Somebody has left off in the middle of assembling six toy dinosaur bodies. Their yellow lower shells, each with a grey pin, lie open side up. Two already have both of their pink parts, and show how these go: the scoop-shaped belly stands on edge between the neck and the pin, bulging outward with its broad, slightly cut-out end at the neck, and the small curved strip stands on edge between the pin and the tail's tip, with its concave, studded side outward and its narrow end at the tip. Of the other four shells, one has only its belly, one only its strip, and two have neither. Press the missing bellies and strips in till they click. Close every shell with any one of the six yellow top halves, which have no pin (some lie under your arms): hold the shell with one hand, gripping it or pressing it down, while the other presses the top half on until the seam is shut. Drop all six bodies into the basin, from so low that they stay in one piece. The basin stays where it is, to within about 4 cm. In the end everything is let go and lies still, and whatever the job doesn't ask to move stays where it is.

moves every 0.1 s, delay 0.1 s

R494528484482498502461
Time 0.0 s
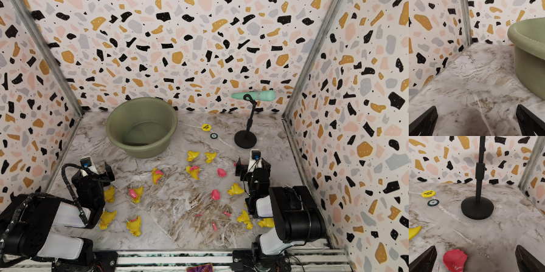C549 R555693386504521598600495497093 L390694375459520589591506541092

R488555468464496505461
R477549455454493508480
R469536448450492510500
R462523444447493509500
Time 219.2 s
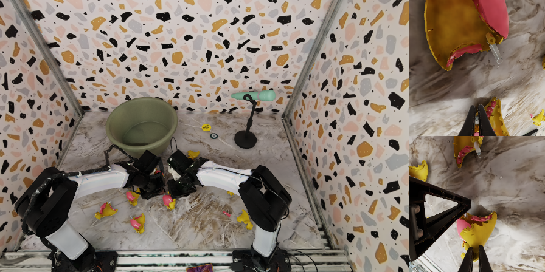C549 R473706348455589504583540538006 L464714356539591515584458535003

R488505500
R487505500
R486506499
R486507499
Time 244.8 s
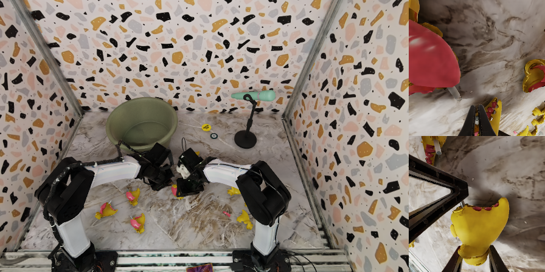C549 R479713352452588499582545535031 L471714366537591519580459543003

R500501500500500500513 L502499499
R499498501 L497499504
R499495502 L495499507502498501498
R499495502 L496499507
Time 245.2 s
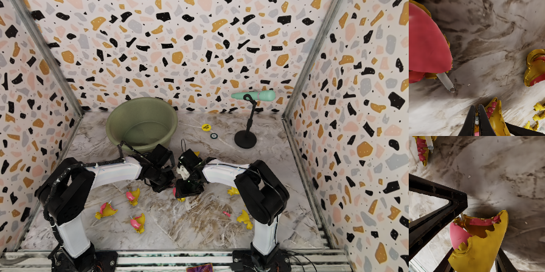C549 R480714352453588498582545535044 L473714364538591516581459542003

R501493500500500501500 L496499507
R504492497499499500500 L496499507
R506484500 L496499506
R508476502500499500500 L497500504
R505471505501500502500 L498501502
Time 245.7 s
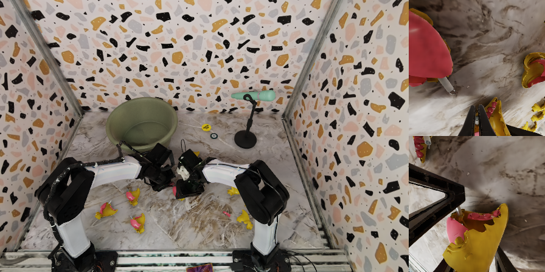C549 R480714351454589496583544536044 L472713365538591517580458542003

R504468509503501503500
R504476507502501503500
R503483504
R503488502
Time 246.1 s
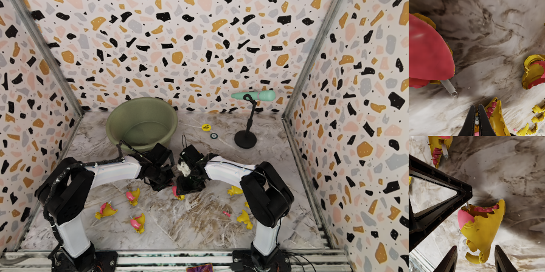C549 R481709353453588498582544537044 L472714365538591518580459542003

R502489502
R501488503
R501488503
R500489503
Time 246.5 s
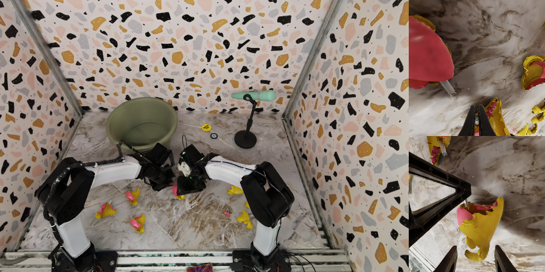C549 R482708353454589498582544536044 L472713365538591518580458542003

R499491502
R499496500
hold
hold
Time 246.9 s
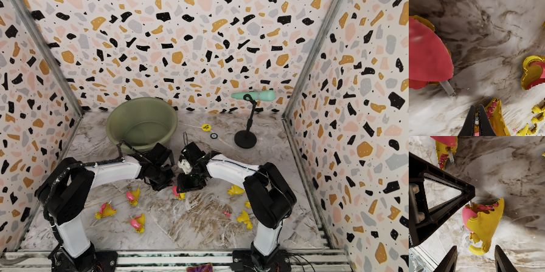C549 R481706353452588499581545536044 L472713366538591518580458542003

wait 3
R502498501
R503494501
R506490504
R508485506501501500500
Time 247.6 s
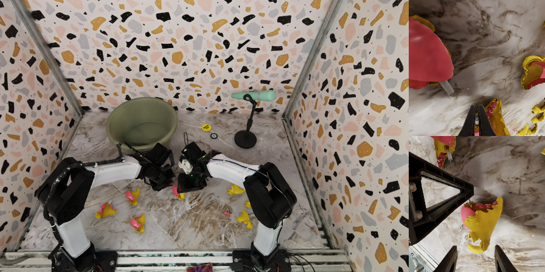C549 R482705354452588498582545536044 L472713366538591518580458542003

R514491511503502499500
R519499514504503497500
R519506513504503496500
R518510511504503495500
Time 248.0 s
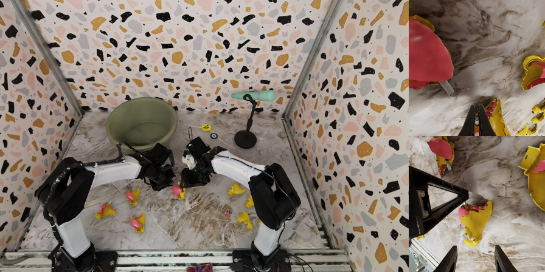C549 R486702358452588502582545535044 L472713366538591518580458542003

R513509505503501496462
R509508502502501497462
R505506501502500497482
R504505501502500498500
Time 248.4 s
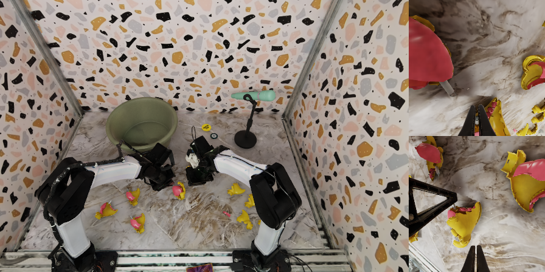C549 R489703359454588504584542534002 L472713366538591518580458542003

R503505501
R503505500
R502508500
R500509500
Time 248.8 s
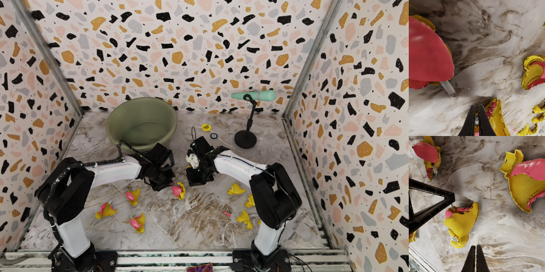C549 R489704360455589505584541535002 L472714365538591518581458542003

R496513499
R493516498
R491516498
R489514498
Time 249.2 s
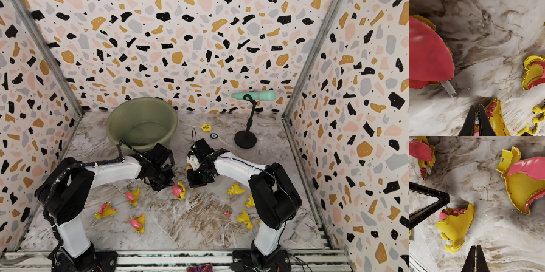C549 R490706360455589506584540535002 L472714365538591518581458542003

R488511498
R488510497
R490508497497502499500
R490506498497502499500
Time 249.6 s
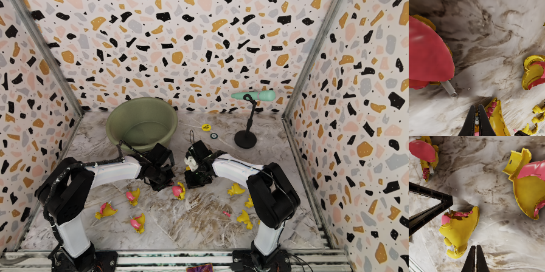C549 R487707359454589507584540537002 L472714365538591518581458542003

R490505499498502499500
R490504500
R489502501
R489501502
